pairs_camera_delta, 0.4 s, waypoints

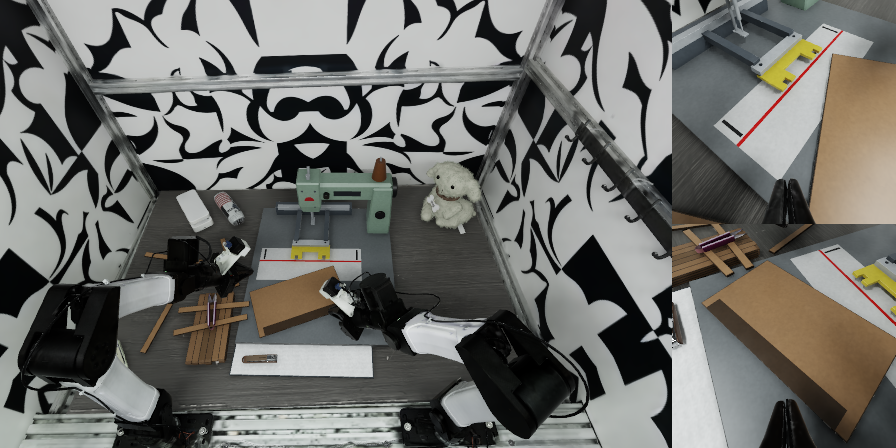R -7 219 858, -70 11 71, 47 -68 56, 0. L -239 129 929, 67 0 74, 57 63 -53, 0. Camera 875, -2 -64 -77

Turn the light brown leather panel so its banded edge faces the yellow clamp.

R: position x=-18 y=+1 z=-8 rotation rx=+0.5 ry=-3.8 rz=-3.0 | L: position x=+16 y=+4 z=-1 rotation rx=-0.8 ry=+3.9 rz=+4.2 grip=+1
